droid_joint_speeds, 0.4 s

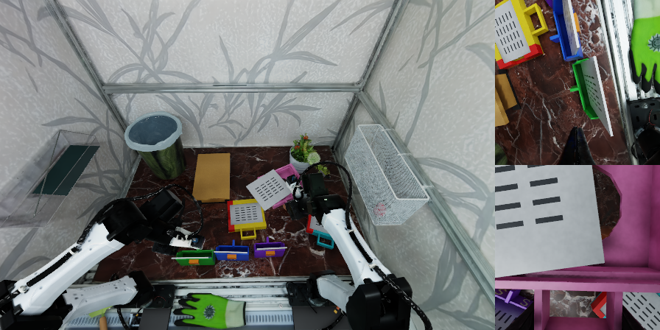R joints 8 66 53 -47 -5 -16, 278 -250 166, 48 16 -86, 41 -91 6, 64. L joints -45 61 67 -79 8 58, 125 147 218, 11 -29 -95, -96 22 -17, 0. Camera -116 -58 893, 64 -1 -77, -1 -100 0

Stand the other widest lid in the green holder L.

[0.33, 0.34, 0.27, 0.01, 0.06, 0.12, 0.45, 0.00, 0.00, 0.00, 0.00, 0.00, 0.00, 1.00]
